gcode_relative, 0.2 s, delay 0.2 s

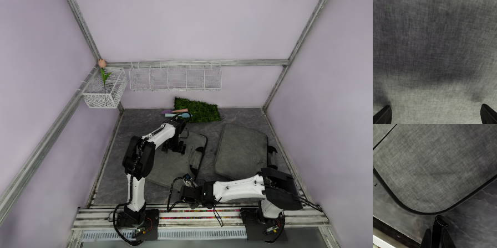R 91 33 25, 26 21 -94, 51 -86 -5, 10. L 333 134 55, -3 1 -100, -19 -98 -1, 88. Camera -119 72 875, 64 -1 -77, -2 -100 0

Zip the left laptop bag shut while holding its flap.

T1 G91 G1 X3.1 Y21.7 Z0.7 A2.3 B-0.6 C-7.6 S0.0
T2 G91 G1 X0.3 Y-0.1 Z-0.1 A0.0 B0.2 C0.2 S88.1
